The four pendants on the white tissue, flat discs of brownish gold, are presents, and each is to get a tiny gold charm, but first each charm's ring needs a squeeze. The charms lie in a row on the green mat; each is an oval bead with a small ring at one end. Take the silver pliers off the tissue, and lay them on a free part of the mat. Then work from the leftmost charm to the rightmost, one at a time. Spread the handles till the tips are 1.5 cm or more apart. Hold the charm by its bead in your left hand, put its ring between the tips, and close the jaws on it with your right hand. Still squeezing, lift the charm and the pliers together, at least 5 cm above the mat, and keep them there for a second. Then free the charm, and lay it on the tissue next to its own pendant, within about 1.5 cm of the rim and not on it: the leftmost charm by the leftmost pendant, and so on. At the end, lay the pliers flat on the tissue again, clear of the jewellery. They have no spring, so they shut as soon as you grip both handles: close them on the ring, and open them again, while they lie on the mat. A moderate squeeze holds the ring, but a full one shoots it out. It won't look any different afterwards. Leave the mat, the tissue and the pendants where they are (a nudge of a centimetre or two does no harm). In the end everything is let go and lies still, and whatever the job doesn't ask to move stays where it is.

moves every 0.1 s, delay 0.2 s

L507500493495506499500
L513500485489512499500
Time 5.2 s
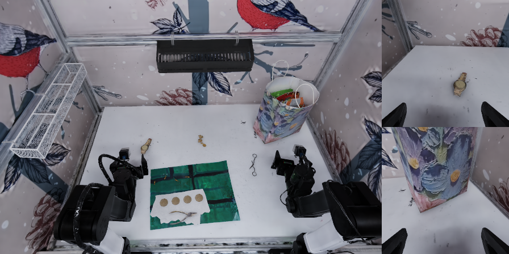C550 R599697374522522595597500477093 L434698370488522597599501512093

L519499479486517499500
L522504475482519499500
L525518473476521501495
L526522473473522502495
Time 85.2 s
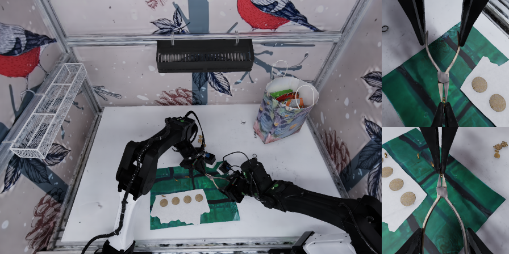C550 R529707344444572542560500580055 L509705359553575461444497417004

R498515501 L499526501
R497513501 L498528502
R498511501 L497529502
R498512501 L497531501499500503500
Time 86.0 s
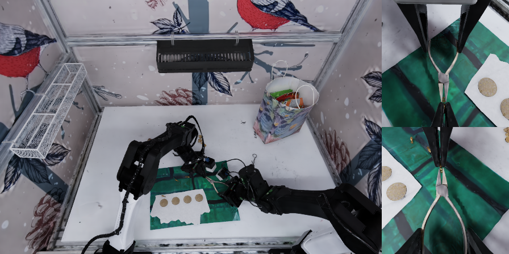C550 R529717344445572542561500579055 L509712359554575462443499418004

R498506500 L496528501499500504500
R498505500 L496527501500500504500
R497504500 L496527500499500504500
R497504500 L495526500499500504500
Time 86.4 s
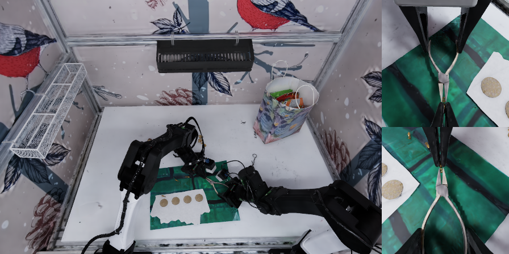C550 R529719344445572543561500579055 L510713359554575462443499418004

R497502500 L495524500499500504500
R497500500 L495523500499500504500
R497500500 L495522500499500504500
R497500500 L495522500499500504500
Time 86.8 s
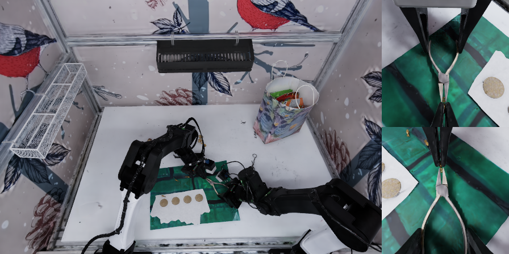C550 R529720344445572543561500579055 L510714359554575462443499418004

R497500500 L495522500499500504500
R497500500 L495521500499500504500
R498499500 L495516499499500504500
R498498499 L496510498500500504500
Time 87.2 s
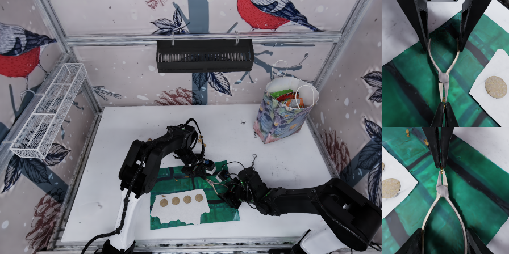C550 R529720344445572543561500579055 L509717359554575462444499417004

R498498499 L497504498500500503500
R498498499 L497502498500500503500
R498498500 L497501499500500503500
R498498500 L497501499
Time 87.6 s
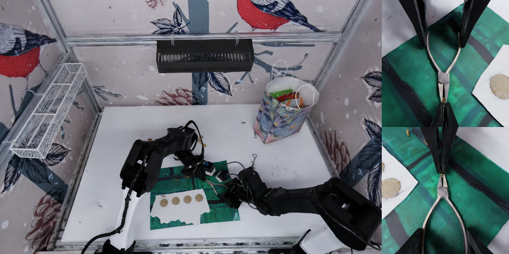C550 R529720344445572542561500579055 L509719359554575462444498417004

R498498500 L497501499
R498499500 L497501499
R499499500 L497500499
hold
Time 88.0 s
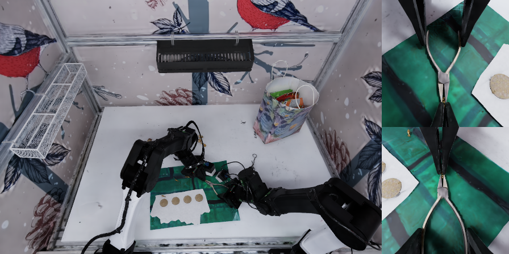C550 R529720344444571542560500580055 L509720359553576461444497417004

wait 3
R500499501500500501506
R500499501500500500506
hold
R505504499499502497500
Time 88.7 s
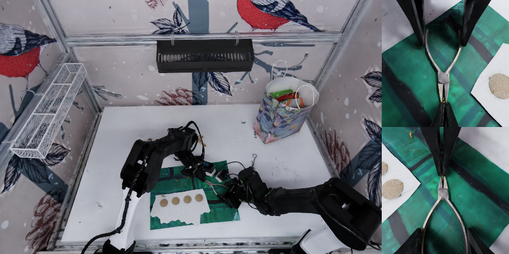C550 R527719344441569542559501581060 L509720359552576461444497417004

R505505499499502497500
R505505499498502497500
R505505499498502497512 L499499500
R505505499499502497512 L500500500
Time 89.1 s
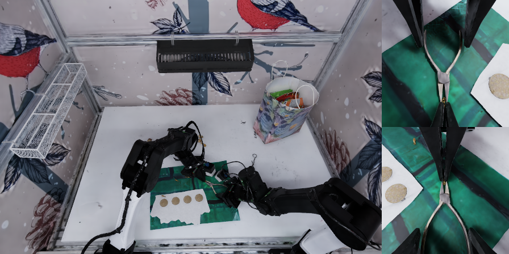C550 R528719344441569542559501581063 L509720359552576461444497417004

R504497500499502498507
R502489500 L501500500
R500482500 L500498501
R498475502 L499497501
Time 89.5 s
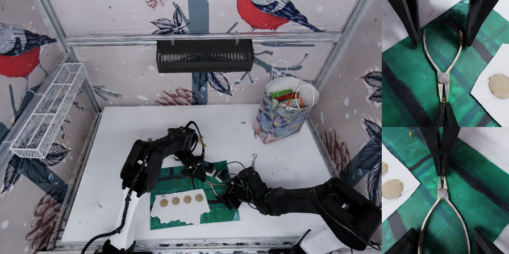C550 R529719344444572542560500580072 L509720359552576461444497417004

R498479502 L497494503
R499485500 L496491504
R500492499 L495487505
R500494499 L495483507
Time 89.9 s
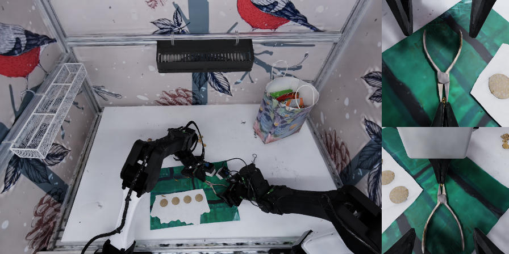C550 R529713344444571543560500580072 L508720358551576460444494417004

R499494500500500501460 L495475508503501498500
R497493502501500502460 L495467509504500497500
R497492502501500502467 L486465503506500497500
R497492503501500502488 L479464498507499497500
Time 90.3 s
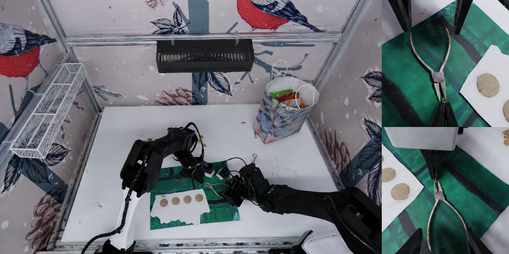C550 R529714343445572541560500580031 L506717356549576457444490418004

R497493502501500502494 L470472491508499498500
R497495502 L465484486507499499500
R499498500 L468493489507500500500
L470496492508500499500
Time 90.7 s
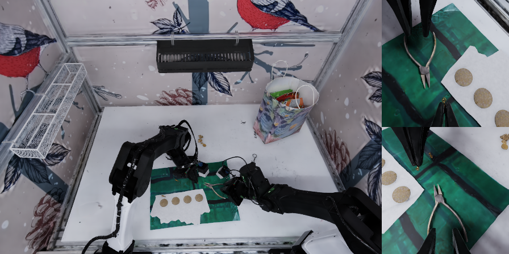C550 R529712344444571542560500580022 L497710350548578459445490417004

L473496496509500499500
L475495497510500498500
L483494503510500498500
L488498506510500497500
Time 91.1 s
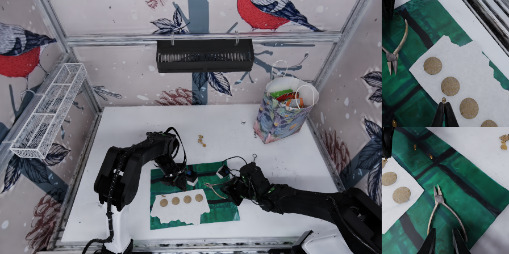C550 R529712344444571542560500580022 L485710342546580460447488416004

L491502508509499497500
L491504507508498497500
L493503509508498497500
L497499513508498497500
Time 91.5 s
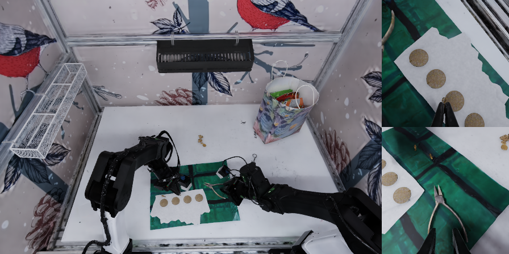C550 R529712344444571542560500580022 L481712339545581462448489415004

L501499515508498497500
L502501515508498496500
L502503514507497496500
L503504514507496497500
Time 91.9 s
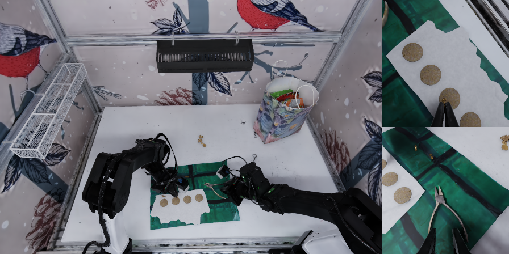C550 R529712344443571542560501580022 L480714339545581463449490415004

L504502516507495497500
L504499516506496497500
L504496516506497496500
L504495516506498496500
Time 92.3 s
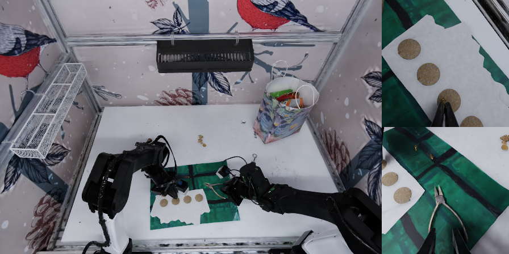C550 R529712344443571542560501580022 L480717339546582465451491414004

L504495515506498496500
L503494514506498496500
L503494513505498497500
L504494509503499497500
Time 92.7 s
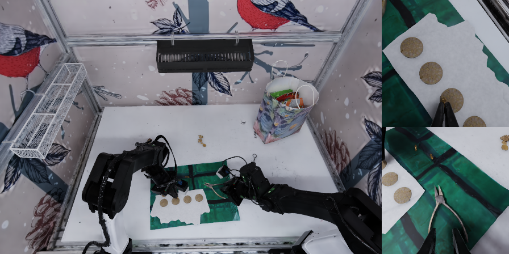C550 R529712344443571542560501580022 L480717340547582467451493413004

L504495506502500498500
L504496505
L503497503
L502498501
